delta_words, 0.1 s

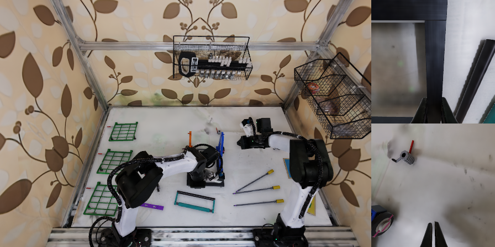R 282 863 573, -44 78 44, 89 32 32, 2. L 57 866 351, 11 99 0, -3 0 -100, 16. Camera 898, 0 77 63, 100 0 0

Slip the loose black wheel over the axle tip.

R right 0 tipaway 0 close 1 L left 31 near 7 tipnear 1 ccw 2 tipleft 5 close 16
